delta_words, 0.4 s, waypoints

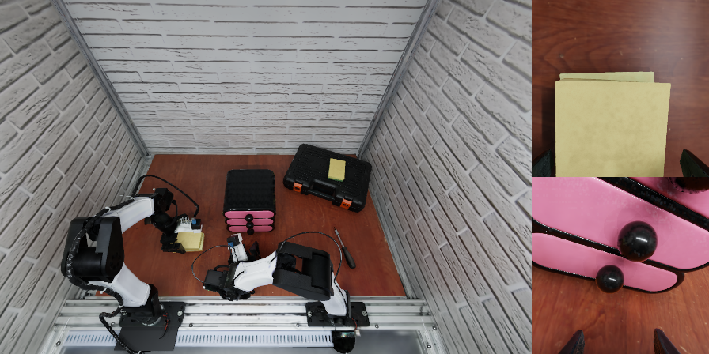R -49 821 328, 16 39 91, 91 -42 2, 47. L -305 842 360, 35 93 -10, 5 -13 -99, 91. Camera 882, 1 78 63, 100 -1 0

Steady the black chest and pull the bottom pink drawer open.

R open 1 L right 3 up 1 away 3 tipaway 1 tipright 1 open 1
